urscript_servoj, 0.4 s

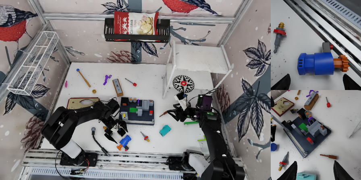R joints -8 61 43 -40 -47 -34, 259 -215 170, 44 68 -58, 72 -66 -23, 59. L joints -34 94 47 -47 46 98, 127 73 54, -45 -54 -71, -76 65 -1, 84. Camera -108 -19 932, 54 2 -84, 4 -100 0
servoj([-0.1363, 1.0677, 0.7504, -0.6910, -0.8191, -0.5968]) # right
rq_move(94) # right
servoj([-0.5967, 1.6485, 0.8278, -0.8258, 0.7971, 1.7161]) # left
rq_move(26) # left

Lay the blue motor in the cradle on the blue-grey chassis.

servoj([-0.1363, 1.0677, 0.7545, -0.6910, -0.8191, -0.5968]) # right
rq_move(92) # right
servoj([-0.6375, 1.6859, 0.7896, -0.7131, 0.8156, 1.6549]) # left
